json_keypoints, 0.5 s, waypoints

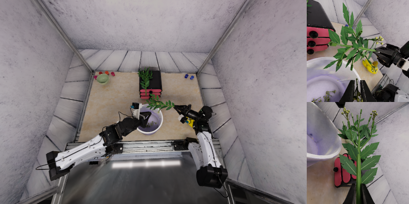R 246 -189 253, 50 86 -7, 51 -22 83, 7. L 194 0 285, 59 -74 -31, -50 -64 58, 8. Camera 3 18 900, 40 -8 -91, -5 -100 6
{"right": {"points": [186.1, -292.8, 262.0, 238.8, -186.0, 241.8, 252.7, -192.1, 264.6]}, "left": {"points": [122.8, 89.5, 321.7, 187.1, -8.6, 292.7, 200.8, 9.1, 276.6]}}

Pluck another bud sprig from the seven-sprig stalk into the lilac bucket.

{"right": {"points": [186.3, -292.9, 262.0, 241.3, -187.2, 244.7, 251.4, -191.6, 261.4]}, "left": {"points": [105.7, 97.6, 320.8, 173.9, 8.4, 276.3, 189.7, 28.7, 268.0]}}
